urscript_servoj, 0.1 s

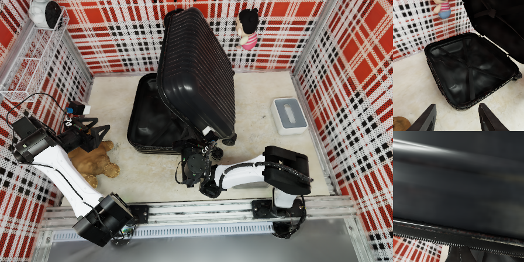R joints 78 100 50 61 76 38, 241 36 257, 100 4 3, 5 -65 -76, 0. L joints 45 60 70 -80 64 67, 228 318 316, 74 -52 -43, -57 -82 2, 49. Camera -166 17 930, 50 -1 -86, -4 -100 -1
servoj([1.3681, 1.7425, 0.8674, 1.0733, 1.3191, 0.6594]) # right
rq_move(255) # right
servoj([0.7885, 1.0544, 1.2273, -1.3951, 1.1088, 1.1627]) # left
rq_move(118) # left

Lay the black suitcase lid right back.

servoj([1.3573, 1.7294, 0.8097, 0.9826, 1.3621, 0.7044]) # right
rq_move(115) # left
